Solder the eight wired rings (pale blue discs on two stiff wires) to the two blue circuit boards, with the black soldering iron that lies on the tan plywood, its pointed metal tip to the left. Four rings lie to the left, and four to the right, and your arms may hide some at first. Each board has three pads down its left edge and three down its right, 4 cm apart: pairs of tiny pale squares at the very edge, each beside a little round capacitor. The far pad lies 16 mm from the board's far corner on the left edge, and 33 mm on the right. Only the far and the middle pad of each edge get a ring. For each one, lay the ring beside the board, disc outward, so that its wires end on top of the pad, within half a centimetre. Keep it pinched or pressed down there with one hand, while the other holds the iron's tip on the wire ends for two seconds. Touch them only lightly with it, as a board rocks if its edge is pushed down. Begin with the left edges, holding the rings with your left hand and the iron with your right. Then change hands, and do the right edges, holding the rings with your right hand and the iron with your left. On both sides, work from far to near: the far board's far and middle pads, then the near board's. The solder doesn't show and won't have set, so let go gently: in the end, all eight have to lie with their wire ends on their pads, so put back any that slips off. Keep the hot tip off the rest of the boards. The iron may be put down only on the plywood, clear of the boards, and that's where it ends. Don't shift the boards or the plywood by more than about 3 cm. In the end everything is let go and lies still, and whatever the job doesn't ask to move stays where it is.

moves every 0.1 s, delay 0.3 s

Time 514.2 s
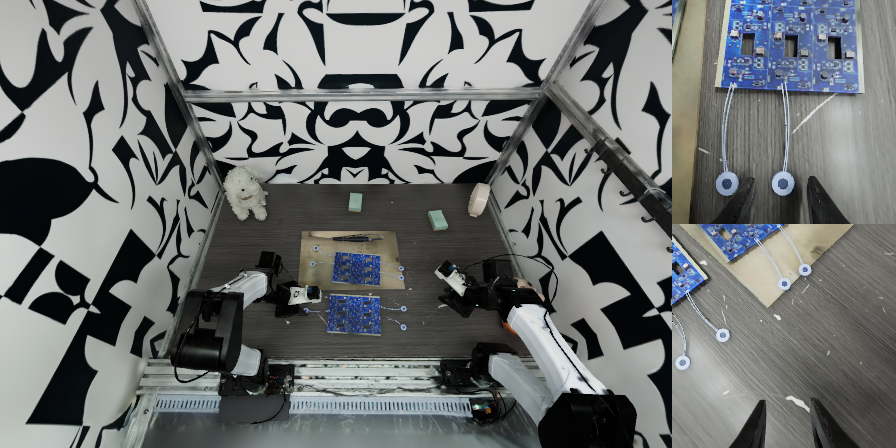C553 R583706334459583537568501573033 L479722330559581499498500400034

L500502499500500500495
L500505499
L500508500
L500508501
L500507502
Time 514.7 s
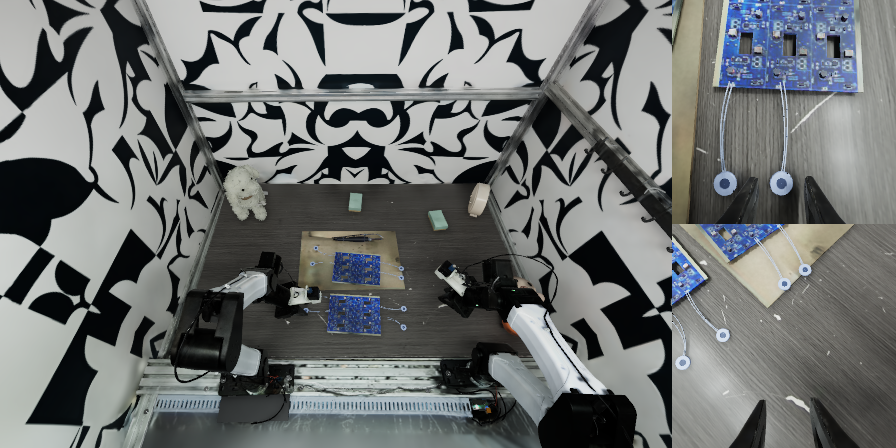C553 R583706334459583537568501573033 L479722330559581499498500400030

L500506503
L500505503
L500503503
L500502502
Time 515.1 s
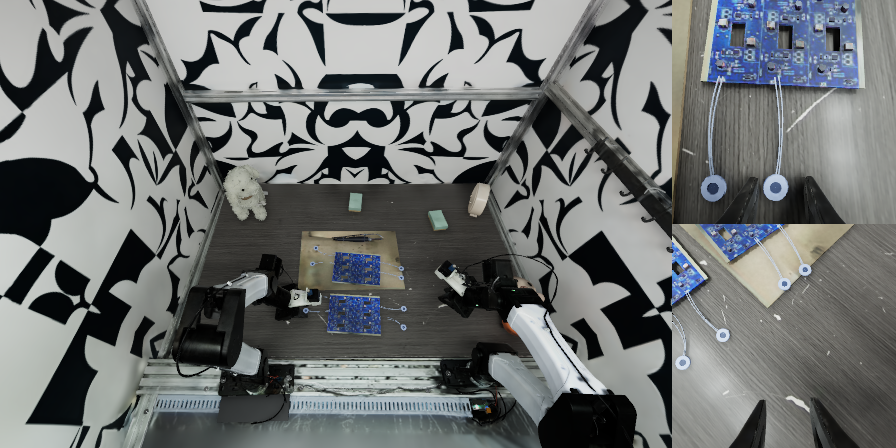C553 R583706334459583537568501573033 L479725329559581498498499400030

L500502501
L500502501
L499502501
L499502500500500500495
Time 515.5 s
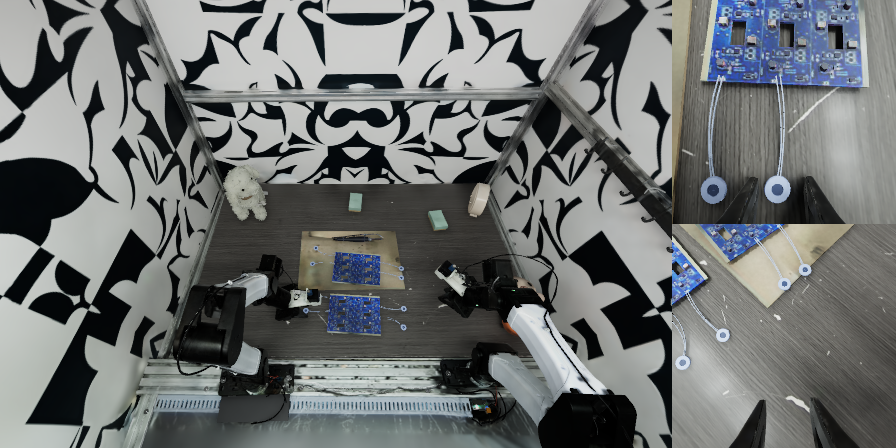C553 R583706334459583537568501573033 L479725329559581498498500400030

L499502500500500500495
L499502500500500500494
L499502499500500501494
L499502499500500501494
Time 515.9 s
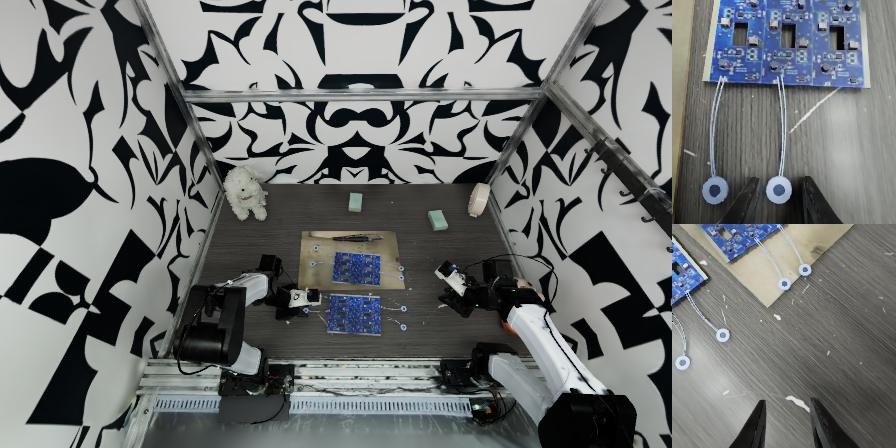C553 R583706334459583537568501573033 L480725330559580498498500400027

L499502499500500502494
L498502499500500502494
L498502499499500502494
L498502499499500502494
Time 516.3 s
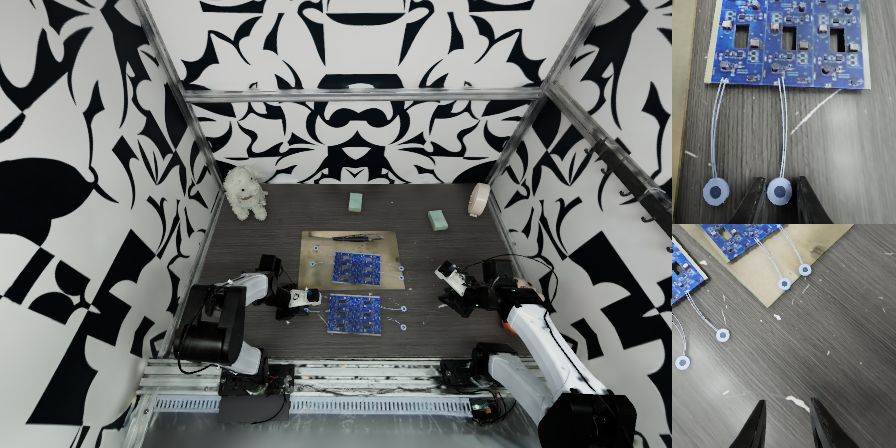C553 R583706334459583537568501573033 L480725330560580499498500400020

L498502499499500502495
L498502499500500502495
L498502499500500502507
L498502499
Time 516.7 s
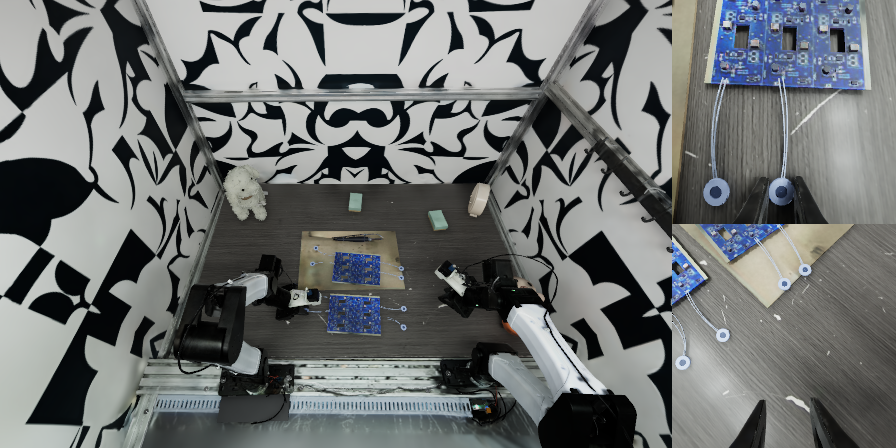C553 R583706334459583537568501573033 L480725330560580499498500400016

L499502499
L499502499
L499502499
L499502499
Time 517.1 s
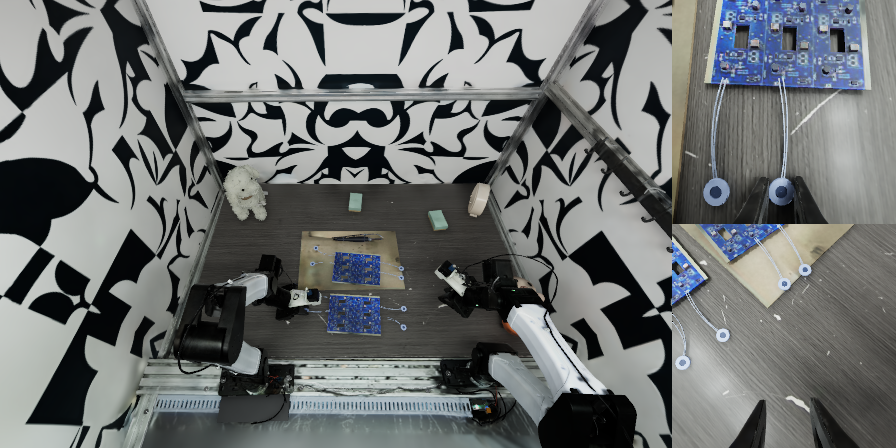C553 R583706334459583537568501573033 L480725330560580499498500400016

L499502499
L499502499
L499499500
L499496501
L499496501
L499496503
L499496503
L499496503
L499496502
L499496502
L499496502
L500497502
L500497503
L500497503
L500497503
L501498503
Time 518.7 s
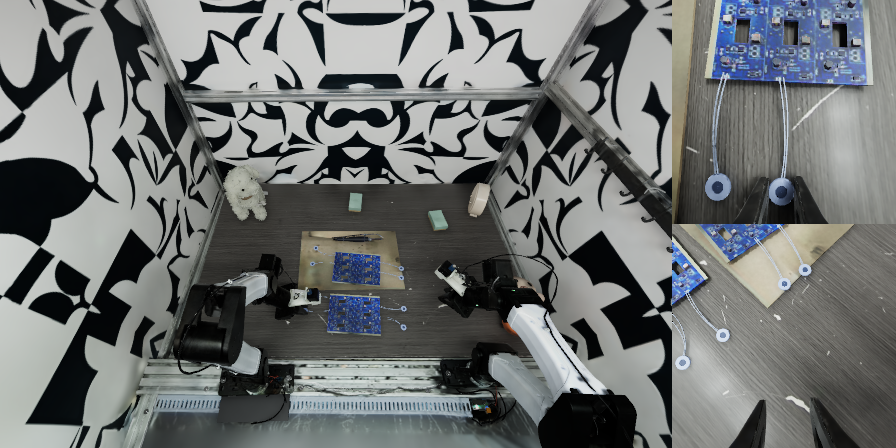C553 R583706334459583537568501573033 L479725330558581499498500400016

L502498502
L502498502
L502498502
L502498502
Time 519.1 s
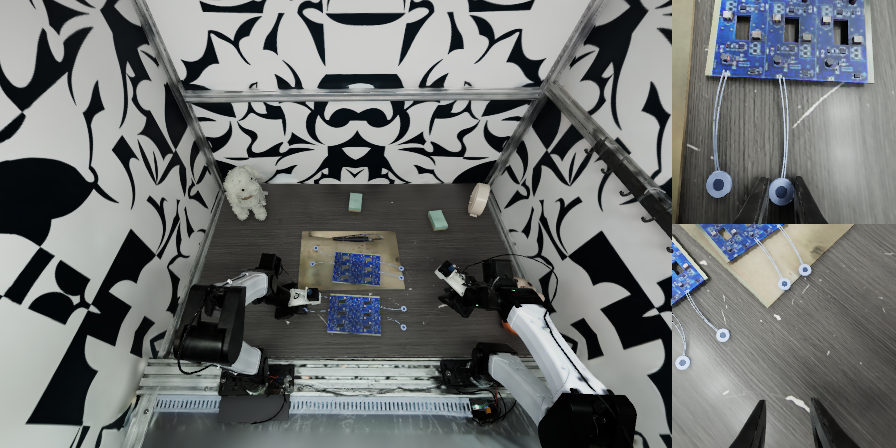C553 R583706334459583537568501573033 L479725330558582498498500400016

L502498502
L502498502
L502498502
L502498502
L502498502
L502499501
L502499501
L502499500
L502499500
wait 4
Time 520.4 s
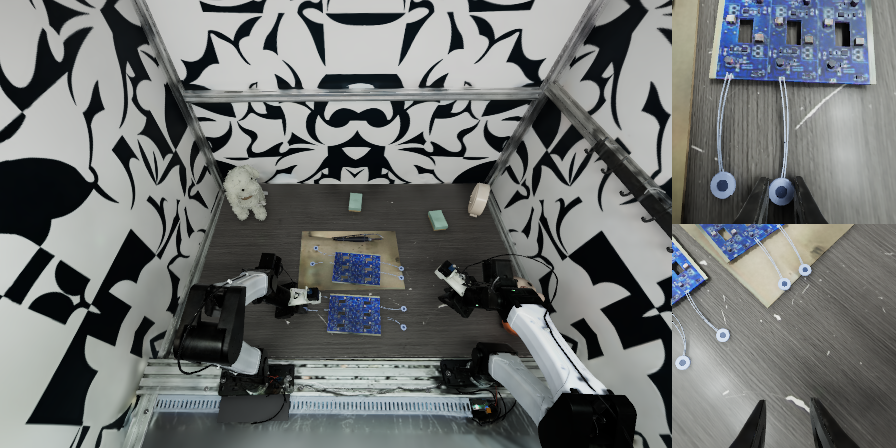C553 R583706334459583537568501573033 L479725331558581499498500400016

hold
L500498500
L500496500
L501497500
L502497499
L501498498
L501499498
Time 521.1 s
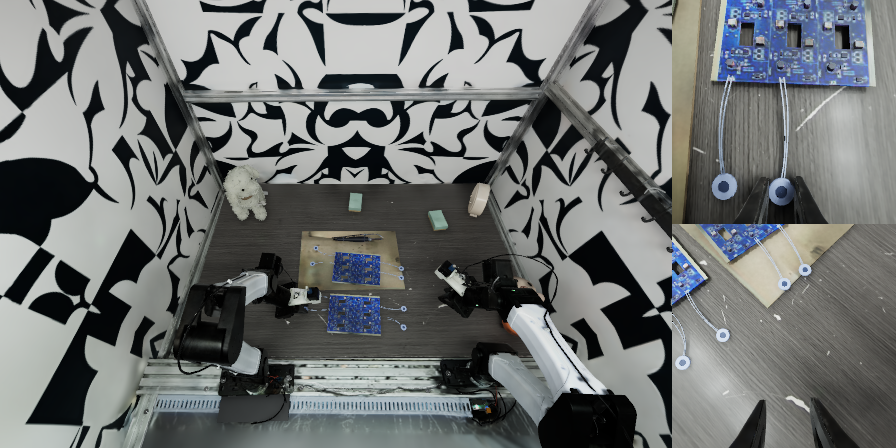C553 R583706334459583537568501573033 L479725331559581499498501400016

hold
L501500498
hold
hold
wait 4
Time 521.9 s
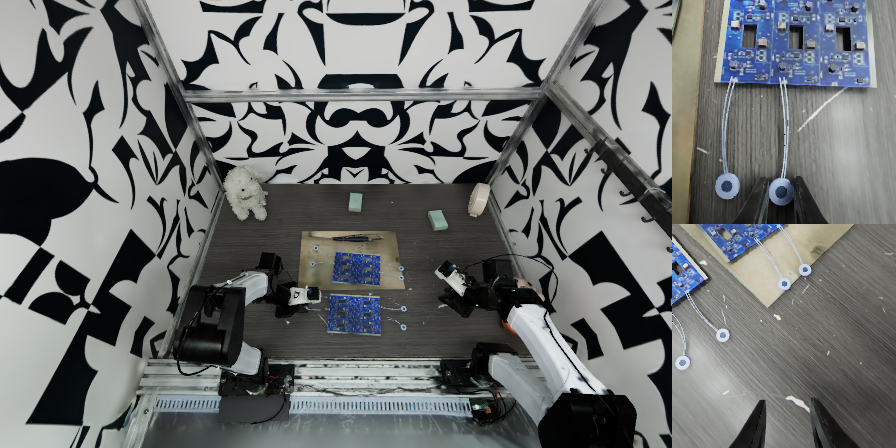C553 R583706334459583537568501573033 L479724331559581500498501400016

L500502499
L499502499
L500503499
L500504499
L499504499
L499504500
L499504499
L499504499
L499504499
L499504500
L500503499
L500503498
L500503498
L499503499
hold
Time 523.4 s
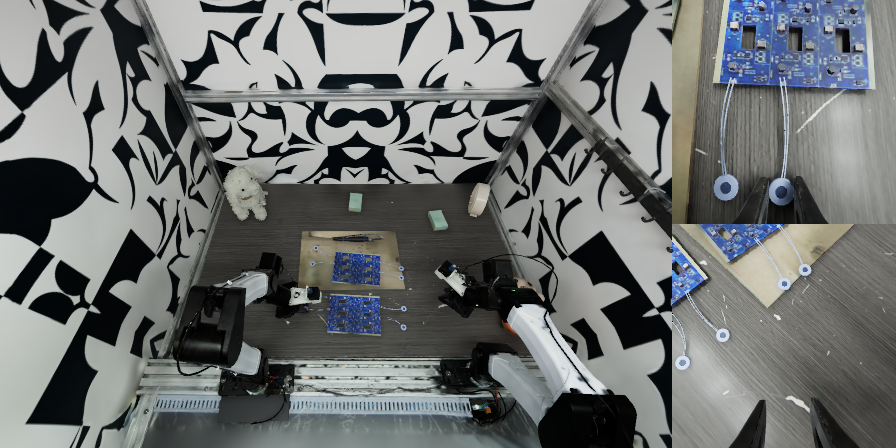C553 R583706334459583537568501573033 L480724331559581499498501400016

hold
hold
hold
hold
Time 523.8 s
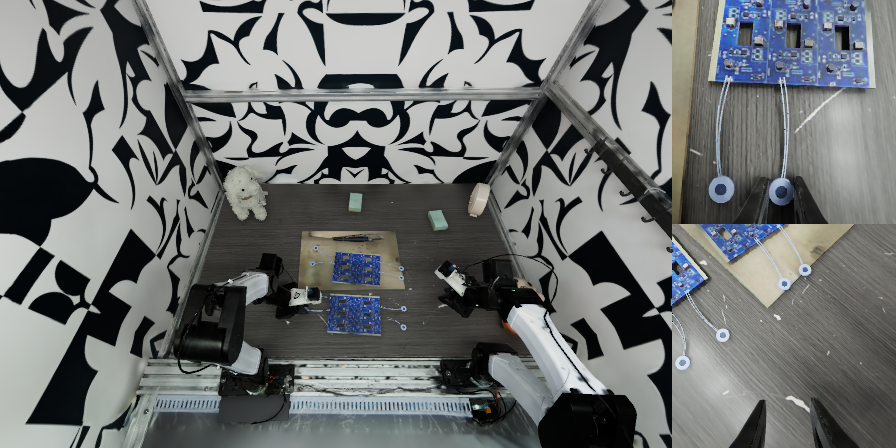C553 R583706334459583537568501573033 L479725331559581499498500400016

hold
hold
L500500499500500500514
L500500500500500500513
L500500500500500500509
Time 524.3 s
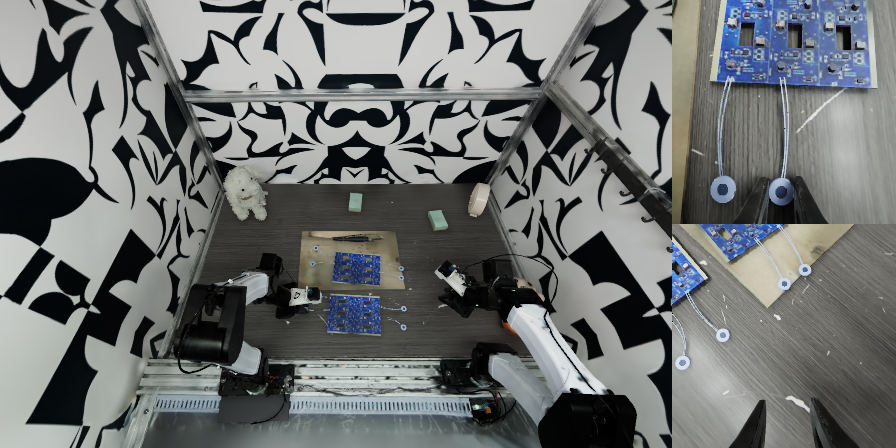C553 R583706334459583537568501573033 L479725331559581499498500400016

hold
hold
hold
hold
